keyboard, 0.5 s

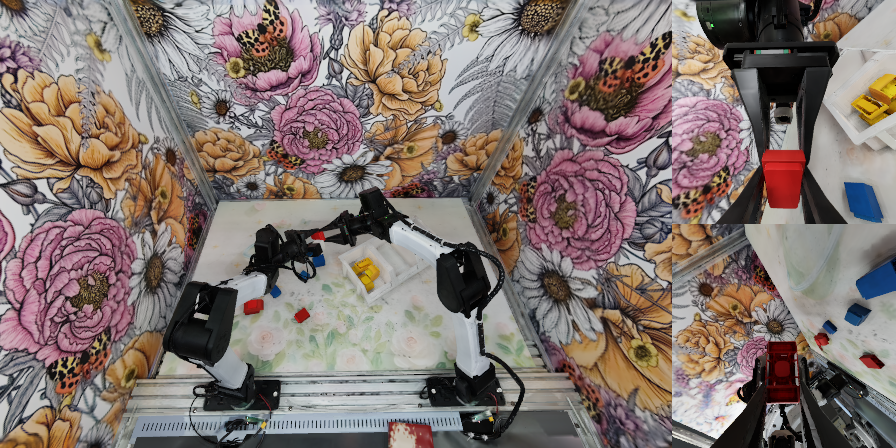R -35 689 541, -94 35 -3, 31 80 -51, 31. L -60 697 542, 75 15 64, 28 81 -52, 34. Camera 887, 0 76 65, 100 0 0

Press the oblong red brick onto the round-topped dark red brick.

R> d21 r8 s1 z19 L> a18 r3 s15 k1 x13
